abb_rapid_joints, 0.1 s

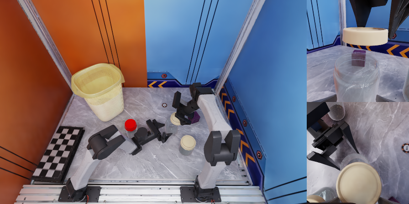R joints 4 102 97 -75 -28 -71, 351 -240 156, 13 48 -87, 97 -23 1, 69. L joints -50 133 61 73 9 0, 345 -155 42, 51 -86 1, -86 -51 0, 70. Camera -126 -67 881, 64 0 -77, 0 -100 0
T_ROB_R: MoveAbsJ [3.6,102.1,96.8,-74.5,-28.4,-70.7], vmax, fine, tool0;
T_ROB_R: g_MoveTo 68.7;
T_ROB_L: MoveAbsJ [-50.3,133.2,61.1,72.9,8.8,-0.3], vmax, fine, tool0;
T_ROB_L: g_MoveTo 69.9;

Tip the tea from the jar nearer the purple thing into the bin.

T_ROB_R: MoveAbsJ [6.1,103.0,97.0,-74.0,-28.4,-71.0], vmax, fine, tool0;
T_ROB_R: g_MoveTo 58.4;
T_ROB_L: MoveAbsJ [-50.9,134.8,60.3,75.6,7.4,-0.1], vmax, fine, tool0;
T_ROB_L: g_MoveTo 59.1;
